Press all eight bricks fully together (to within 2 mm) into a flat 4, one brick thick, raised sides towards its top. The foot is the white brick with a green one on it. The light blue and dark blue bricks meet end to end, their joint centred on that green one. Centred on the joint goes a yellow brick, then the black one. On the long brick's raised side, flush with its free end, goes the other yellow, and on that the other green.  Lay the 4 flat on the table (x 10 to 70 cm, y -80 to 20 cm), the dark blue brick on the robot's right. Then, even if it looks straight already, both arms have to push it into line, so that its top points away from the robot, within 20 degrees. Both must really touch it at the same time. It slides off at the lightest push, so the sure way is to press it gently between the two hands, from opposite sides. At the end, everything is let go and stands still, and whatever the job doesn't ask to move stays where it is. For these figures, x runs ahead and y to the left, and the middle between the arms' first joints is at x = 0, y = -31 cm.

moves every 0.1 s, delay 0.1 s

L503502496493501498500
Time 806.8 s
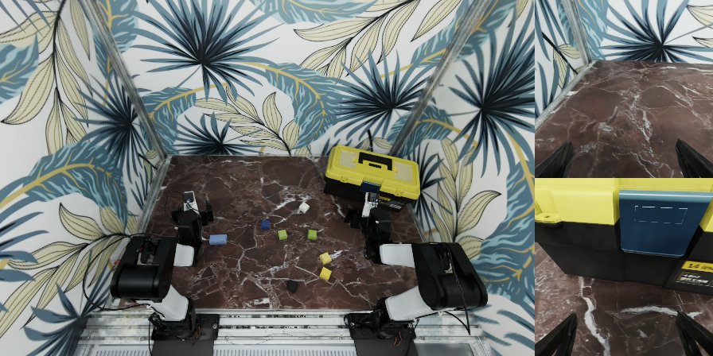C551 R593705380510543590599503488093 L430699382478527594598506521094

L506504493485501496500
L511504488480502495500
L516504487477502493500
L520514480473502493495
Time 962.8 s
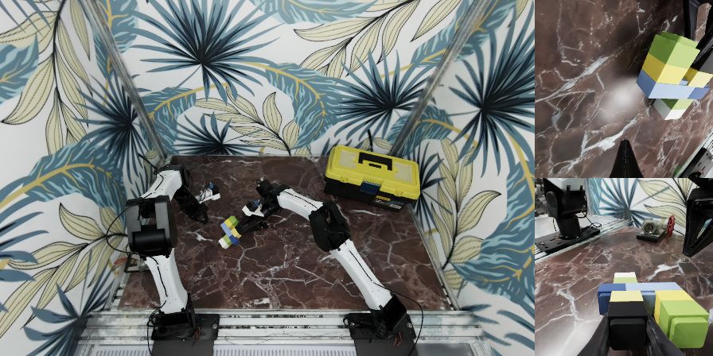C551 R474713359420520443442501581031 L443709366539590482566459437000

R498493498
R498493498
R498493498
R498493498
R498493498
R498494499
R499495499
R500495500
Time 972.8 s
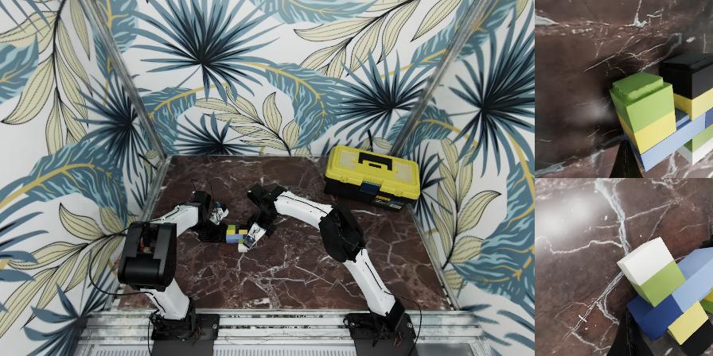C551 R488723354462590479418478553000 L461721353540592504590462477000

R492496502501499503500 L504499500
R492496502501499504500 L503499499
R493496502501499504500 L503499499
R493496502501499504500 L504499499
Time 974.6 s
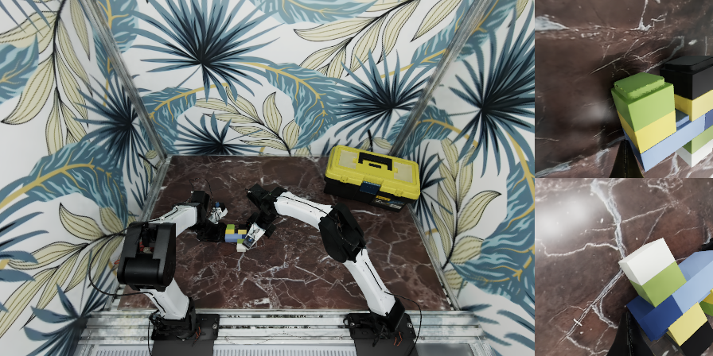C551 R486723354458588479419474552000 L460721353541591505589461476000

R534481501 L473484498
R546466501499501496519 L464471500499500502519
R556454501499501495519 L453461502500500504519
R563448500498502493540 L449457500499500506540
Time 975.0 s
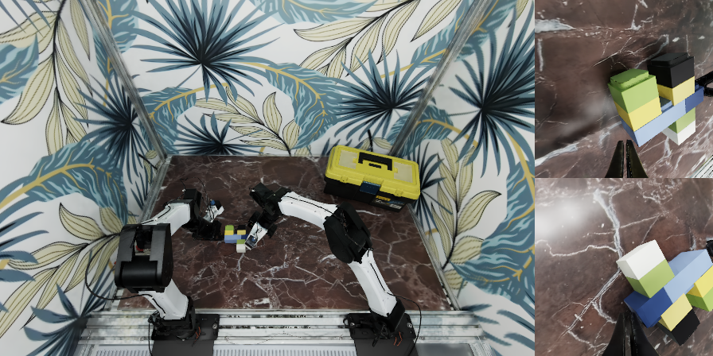C551 R488716355452586481420466550018 L455713355547588506586456475018

R567450496496502490528 L450457493497500507529
R562463489494501488534 L458467488495501507534
R557475486493501487520 L464474485494501506520
R547486486493501487510 L472487485493501506510
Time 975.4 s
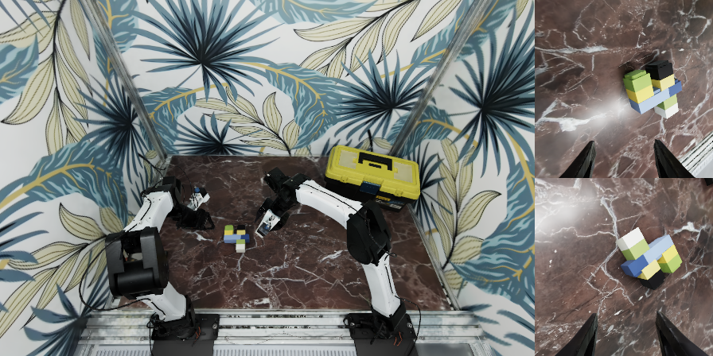C551 R498701358450585484422463550064 L446700357547588508586457473064

R539491487494501488500 L477496487493500506500
R535494489495501489500 L481501489494499507500
R533494491495502489500 L481503492495499507500
R533494492495502490500 L480503495496498507500
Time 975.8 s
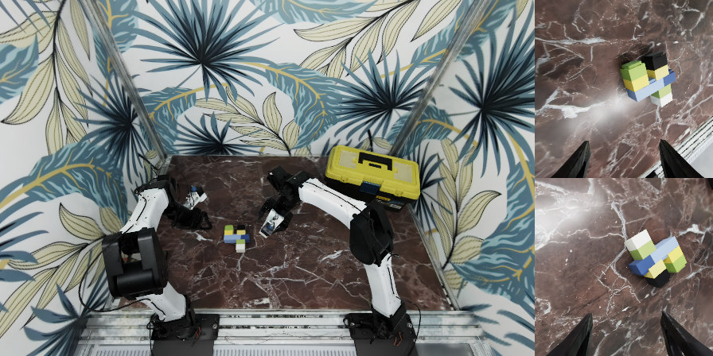C551 R499701357452586482420465549064 L445698354548588505585455473064

R532494492496502490500 L480503496497498507500
R529495492496502490500 L482504497497498507500
R525499491496502490500 L486505497497499507500
R518504489495501491500 L490505497498500505500
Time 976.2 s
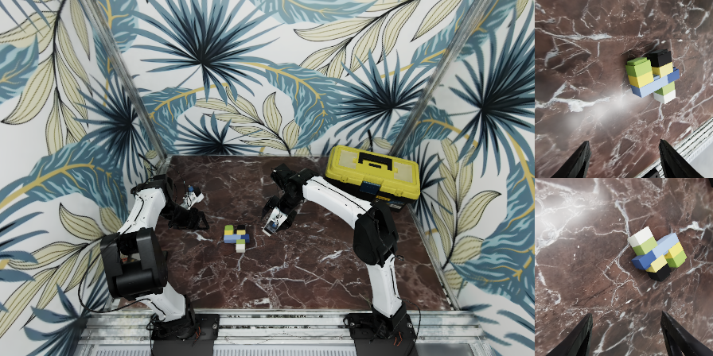C551 R504697357454587483420467551064 L442697354545589505587458475064

R513507490495500493500 L494505498498500503500
R509506492496500495500 L496504499
R505505494497500497500 L499503500
R502504496 L500502500
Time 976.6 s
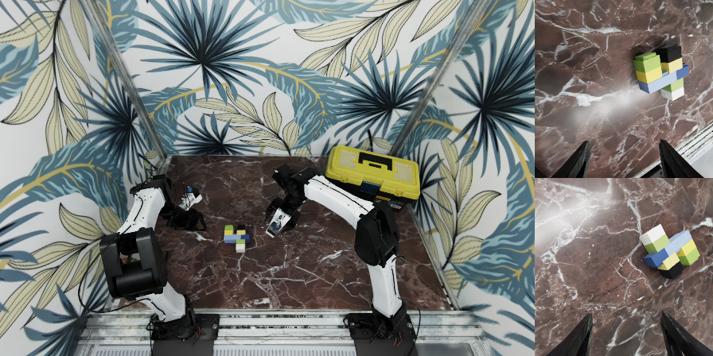C551 R507698355458589481419473551064 L440698353542591504588460475064

R501504498
R500503499
R500503499
R499502500
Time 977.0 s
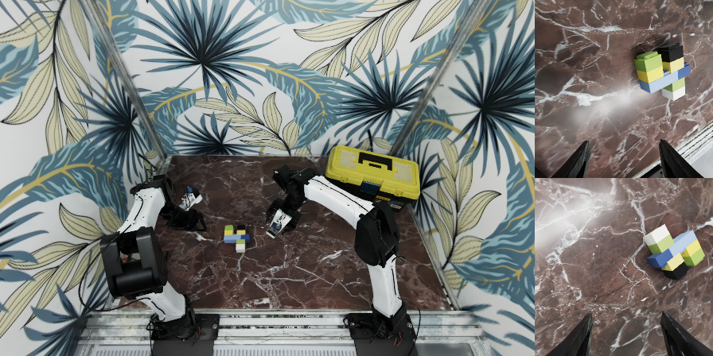C551 R507699355459589480418474552064 L440698353542591503588460476064

R499502500
hold
hold
hold
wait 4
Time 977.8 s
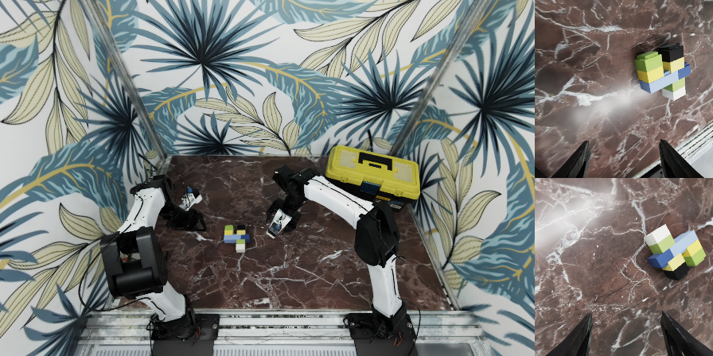C551 R507699354459589480418474552064 L440698353542591503588460476064

hold
hold
hold
hold
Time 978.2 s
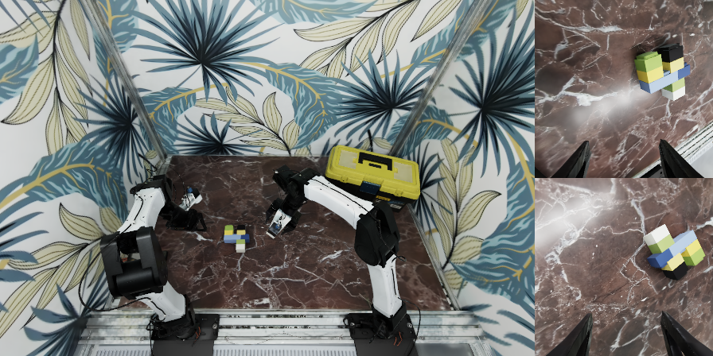C551 R507699355459589480418474552064 L440698353542591503588460476064

hold
hold
hold
hold
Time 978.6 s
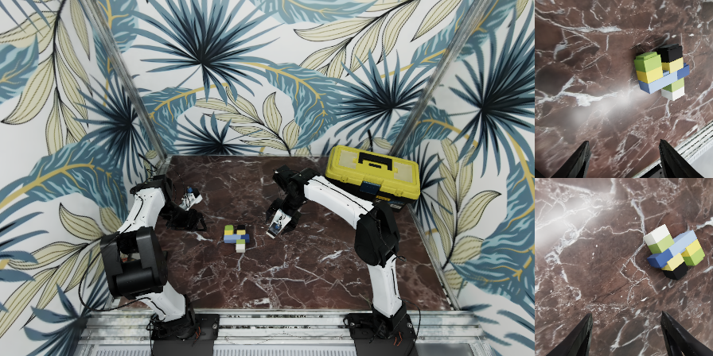C551 R507699355459589480418474552064 L440698353542591503588460476064

hold
hold
hold
hold
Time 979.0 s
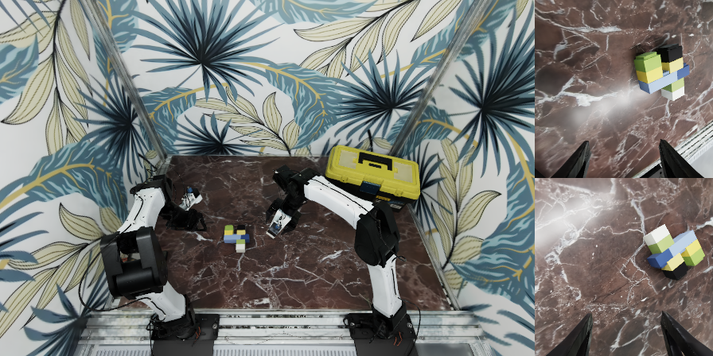C551 R507699355459589480418474552064 L440698353542591503588460476064

done
